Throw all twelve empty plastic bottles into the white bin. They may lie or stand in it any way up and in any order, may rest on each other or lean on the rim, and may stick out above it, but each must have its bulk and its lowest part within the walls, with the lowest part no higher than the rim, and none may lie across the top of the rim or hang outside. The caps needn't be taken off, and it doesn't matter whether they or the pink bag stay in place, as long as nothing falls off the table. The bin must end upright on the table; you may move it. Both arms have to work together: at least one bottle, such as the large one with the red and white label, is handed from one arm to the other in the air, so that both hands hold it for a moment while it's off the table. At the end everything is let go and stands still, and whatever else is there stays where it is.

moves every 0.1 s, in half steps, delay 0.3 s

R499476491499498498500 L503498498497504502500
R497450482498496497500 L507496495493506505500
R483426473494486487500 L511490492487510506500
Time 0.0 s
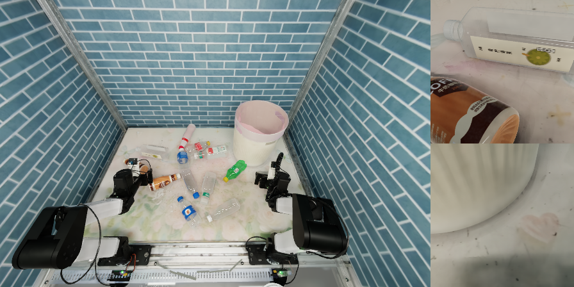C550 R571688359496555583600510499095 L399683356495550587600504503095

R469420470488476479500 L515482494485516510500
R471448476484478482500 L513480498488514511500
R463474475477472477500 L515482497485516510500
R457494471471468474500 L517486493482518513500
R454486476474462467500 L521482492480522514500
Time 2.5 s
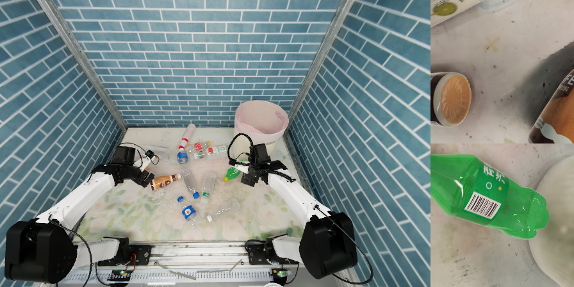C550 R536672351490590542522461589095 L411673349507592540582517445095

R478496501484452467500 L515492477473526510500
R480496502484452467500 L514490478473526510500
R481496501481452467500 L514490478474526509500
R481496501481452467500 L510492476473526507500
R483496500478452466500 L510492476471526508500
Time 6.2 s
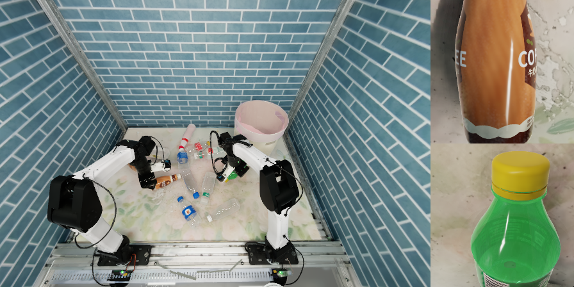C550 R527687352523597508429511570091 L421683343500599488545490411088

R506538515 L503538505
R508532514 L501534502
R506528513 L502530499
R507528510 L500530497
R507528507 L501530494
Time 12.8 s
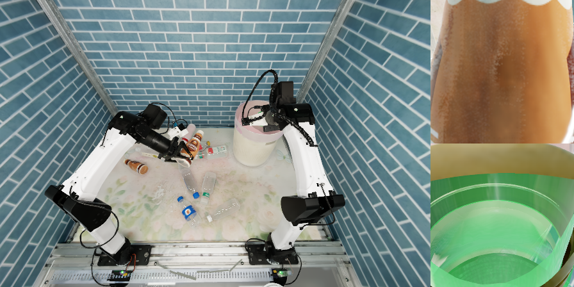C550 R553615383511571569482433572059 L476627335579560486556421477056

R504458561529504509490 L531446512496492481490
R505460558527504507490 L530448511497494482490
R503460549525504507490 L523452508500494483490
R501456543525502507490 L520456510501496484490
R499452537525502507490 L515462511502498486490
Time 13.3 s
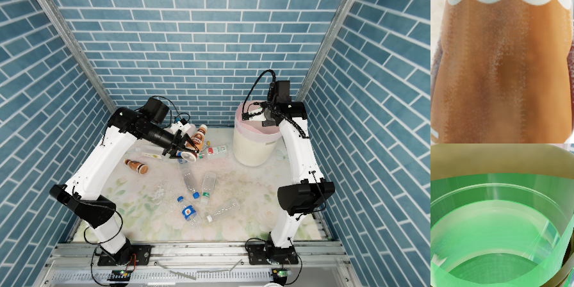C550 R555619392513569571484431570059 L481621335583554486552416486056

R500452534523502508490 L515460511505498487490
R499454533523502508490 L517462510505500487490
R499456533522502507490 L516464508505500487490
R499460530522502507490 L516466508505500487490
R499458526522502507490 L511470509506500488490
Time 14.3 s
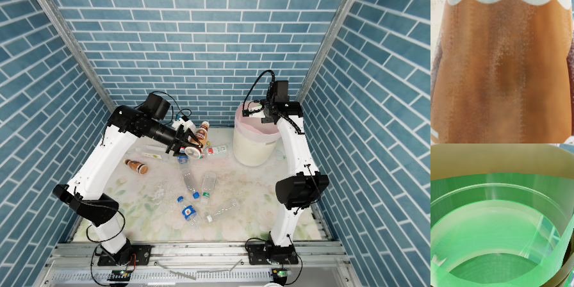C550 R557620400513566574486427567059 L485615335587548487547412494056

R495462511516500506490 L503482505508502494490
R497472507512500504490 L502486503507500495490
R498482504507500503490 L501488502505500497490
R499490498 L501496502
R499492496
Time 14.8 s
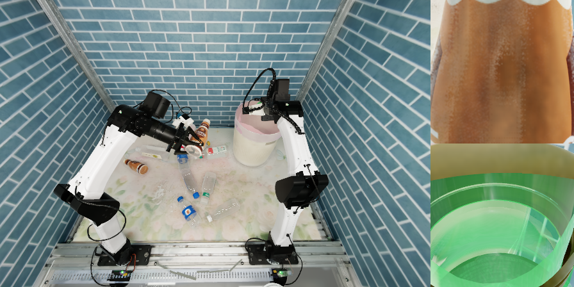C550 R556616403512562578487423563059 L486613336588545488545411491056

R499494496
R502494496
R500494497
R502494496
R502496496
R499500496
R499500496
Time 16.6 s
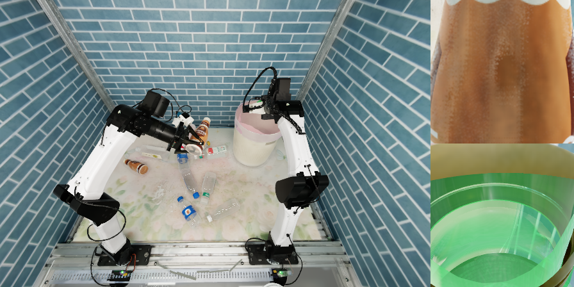C550 R556615402511560579488422562059 L486613336589545488544411490056

R501504502
R501504502500502500537
R501504502500500500537
R501504502500502500527
hold
hold
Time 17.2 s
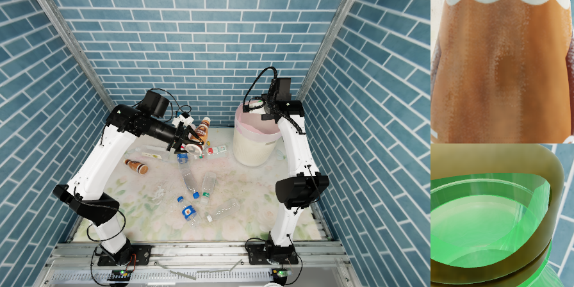C550 R556615402512561579488422562093 L486613336589545488544411490055

hold
hold
R489488491505494504500
R478478479507486507500
R459466460513474511500
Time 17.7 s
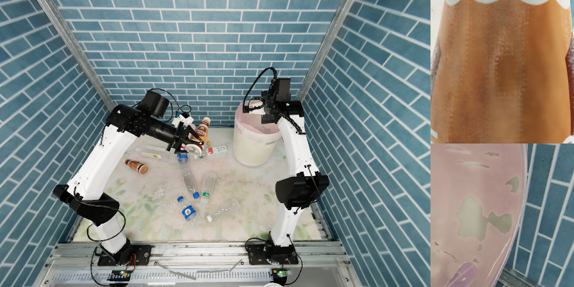C550 R556615402512561578488423562094 L486613336589545488544411490055

R445450451518466514500
R448458461516468513500
R442458460518464514500
R438470458516460513500
R446484462511464512500
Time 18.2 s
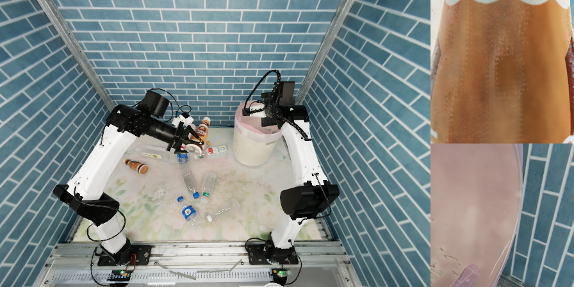C550 R552611395502558582487419558094 L486613336589545488544411490055

R441478456514462512500
R438474448516460513500
R446484455514464510500
R442480450515460511500
R438482448516456513500
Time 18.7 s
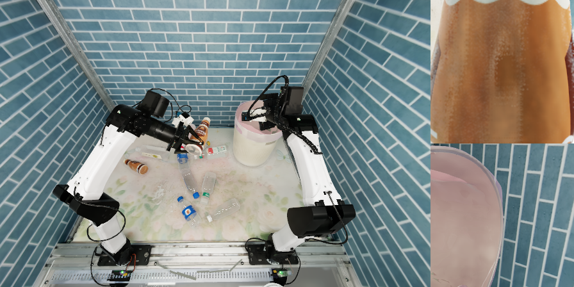C550 R543606383480549584484413547094 L486613336589545488544411490055

R447492459513462511500
R443492455514460512500
R439492452516456513500
R432500445516452516500
R427496446517448517500
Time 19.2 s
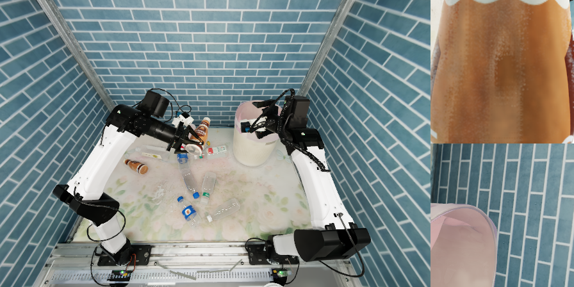C550 R535603372461541582483409538094 L486613336589545488544411490055

R426492447520446518500
R427492449520446518500
R425496446520444518500
R421494441520444518500
R419496438520442518500
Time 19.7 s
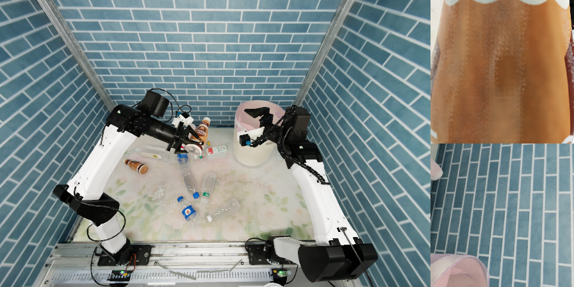C550 R525604361438530572484405525094 L486613336589545488544411490055

R418498436519442516500
R414500441518446514500
R409502445516448513500
R423502457514458510500
R422504477509470506500
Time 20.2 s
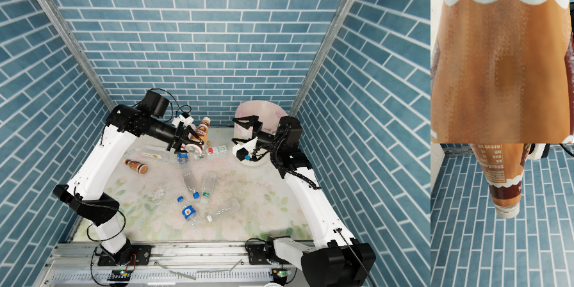C550 R511606349414514549489401509094 L486613336589545488544411490055

R416510496505478504500
R407518507500482503500
R433516513498490501500
R445506522
R450496526
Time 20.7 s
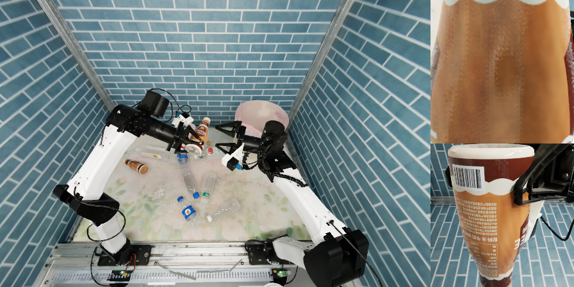C550 R495606340404507529492400499094 L486613336589545488544411490055

R444494525
R450498526
R460502526
R466500524
R469500522
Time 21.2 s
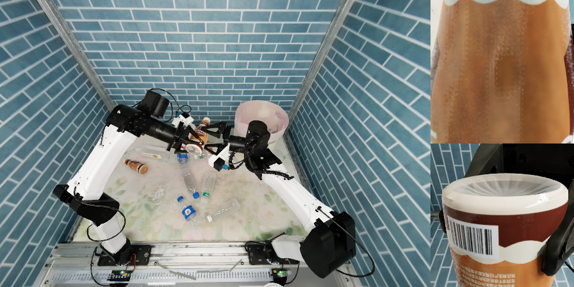C550 R486607341404506526493400498094 L486613336589545488544411490055

R471502521
R471502521
R471504521
R471502518
R477502516
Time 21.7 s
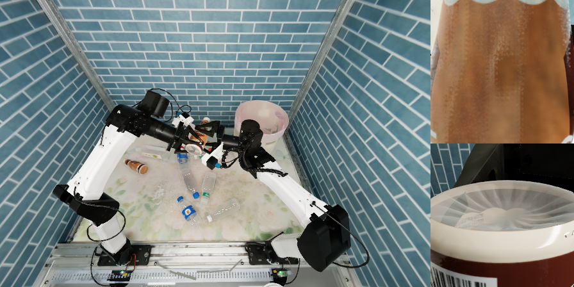C550 R481607342404506528493400498094 L486613336589545488544411490055

R483500514
R486502515
R486502515
R488502514
R488502514
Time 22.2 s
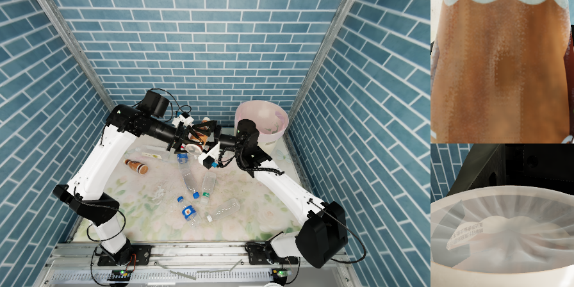C550 R479607343404507528493400498094 L486613336589545488544411490055

R490504510
R495504506
R497502502
hold
hold
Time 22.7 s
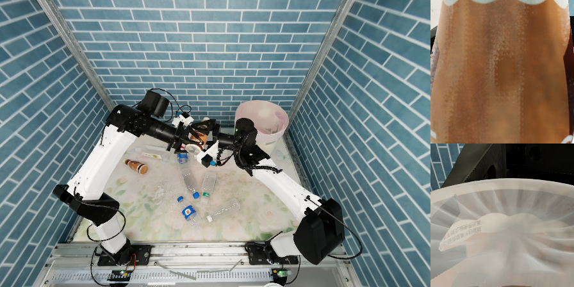C550 R477607345404507528493400499094 L486613336589545488544411490055

hold
hold
hold
R500502500499500498460
R500502500499500498460
R500502500500500500460
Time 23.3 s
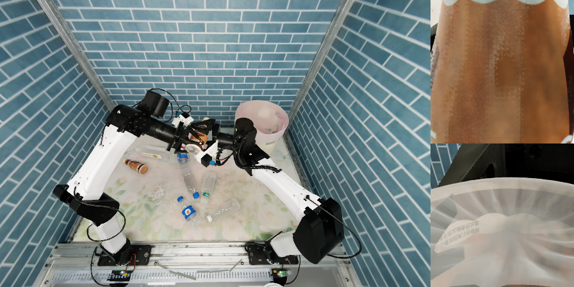C550 R477607345404507528493400499094 L486613336589545488544411490055

R500508500497500500479
R500508500497500500482
R500508500497500500483
R500506500497500500483
R500506500
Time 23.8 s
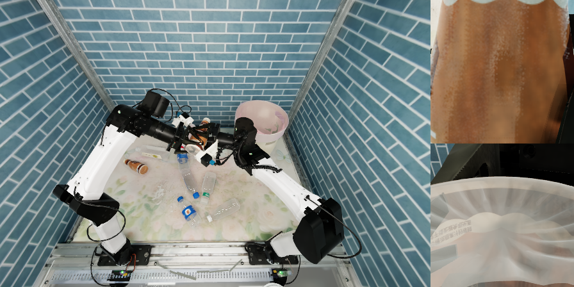C550 R477607345404506528493400498054 L486613336588545488544411491055

R500506500
R500506500
R500506500
R500506500
R500506500
R500506500
R500506500
R500506500
R500506500
R500506500
R500506500
R500504500
R500504500
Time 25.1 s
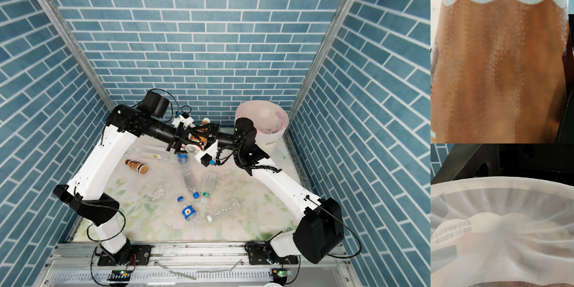C550 R477607345404506528493400499054 L486613336588545488545411491055

R501504502
R500504500
R500504500
R500504500
R500504500
hold
R500504500
R500504500
R500504500
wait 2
L500498500502502499540
L500498500502502499540
L500498500500500500529
R500474500511498505490 L496508498495498503500
R500472500511498505490 L496508498495498503500
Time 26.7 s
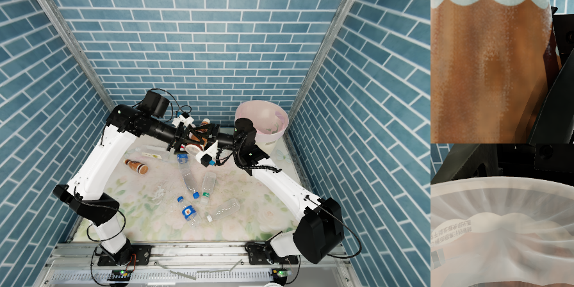C550 R477611345405510528490401503054 L486612336589544489542410488093

R500472500509498506490 L496510498495498503500
R500472500509500506490 L498508497495500503500
R524480500509500506490 L498508497495500503500
R550488498508500504490 L498508497495498503500
R576496500504504502490 L498508497
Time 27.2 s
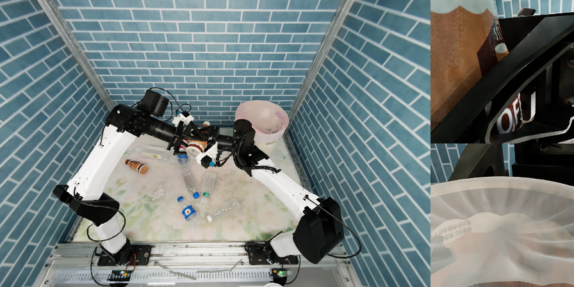C550 R477611345405510528490401503054 L486612336589544489542410488094

R594504497500508500490 L497508500
R595502492497508500490 L497506500
R563502485 L497504500
R558502495490508497490 L499504498
R563506509487514495490
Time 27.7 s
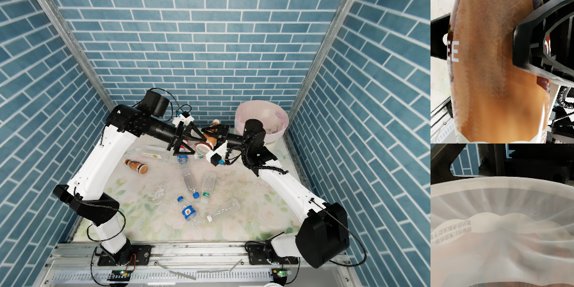C550 R490610348407508535492400501054 L486612336589544488543410489094

R572504518484520494490
R578488530483528493490
R572474535481532491490
R556470527485526493490 L497496500
R559480534481532491490 L497496500
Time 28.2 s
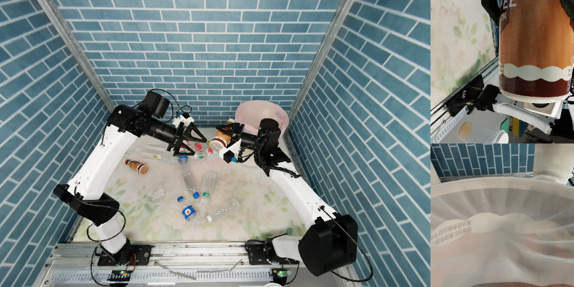C550 R501611352411513543490401508054 L486613336589544488544410491094

R565494542475538489490 L499496498
R573496551472544485490 L499496498
R578498555471548484490 L499496498
R580512551467548482490
R584520548467548482490
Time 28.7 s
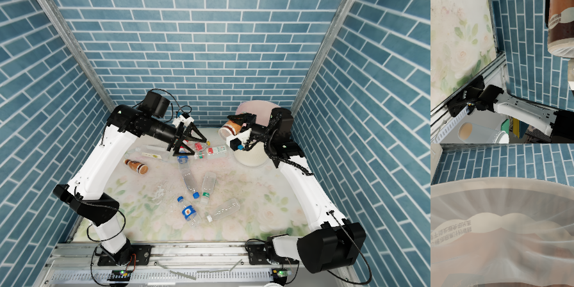C550 R511603360421520558488402516054 L486613336589545488544411491094

R587528546466548480490
R587530543466548480490
R586536542466548480490
R587540539468548479490
R587546539466548480490
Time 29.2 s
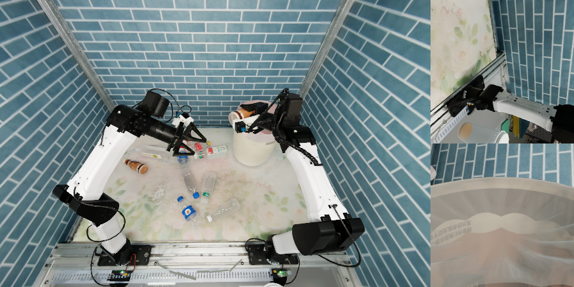C550 R525600374445537575485408535054 L486613336589545488544411491094

R587548539466548480490
R583550537467548482490
R577552529471544484490
R566546520474538487490
R558538513479534491490
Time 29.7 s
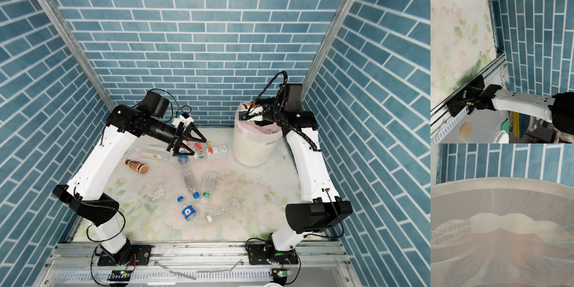C550 R538605385472555579485416553054 L486613336589545488544411491094

R550528508483530493490
R545526505485526493490
R540522504487522495490
R532520504489518498490
R530518504490516497490
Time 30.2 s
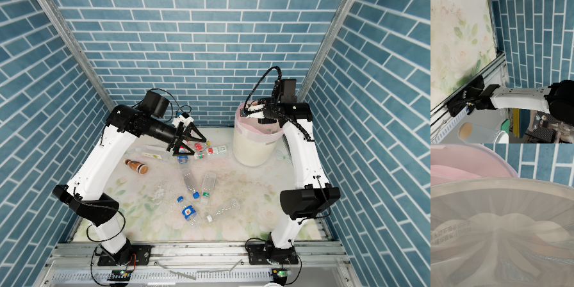C550 R546612391491565576489424564054 L486613336589545488544411491094

R528518502492516499490
R528516502492516499490
R526514501492516499490
R522510499494512499490
R518508497496510501490
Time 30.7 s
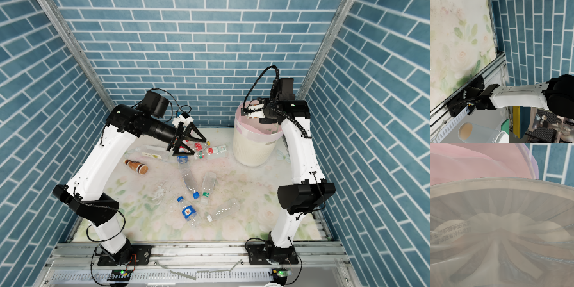C550 R549614392498568573491427568054 L486613336589545488544411490094

R514508495496506501490
R511506495497506502490
R511506495497506502490
R511506495497504502490
R509506496
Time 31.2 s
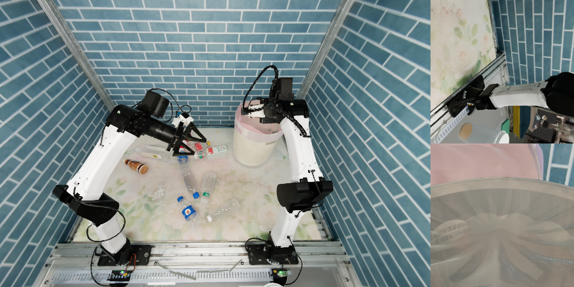C550 R551615393501569573493428569054 L486613336589545488544411490094

R508504497
R503504498
hold
hold
hold
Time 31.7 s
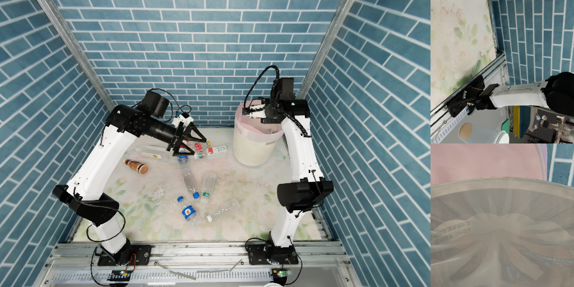C550 R552615393502570572495428570054 L486613336589545488544411490094

R500500500500500500540
R500500500500500500540
R500500500500500500530
hold
hold
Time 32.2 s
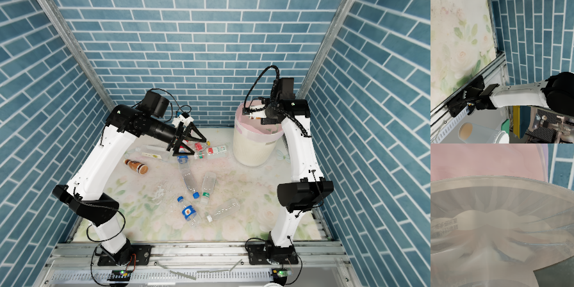C550 R552616393502570572495428570092 L486613336589545488544411490094

hold
hold
hold
R493484480 L494514516505498504500
R486468463 L486526532510496507500
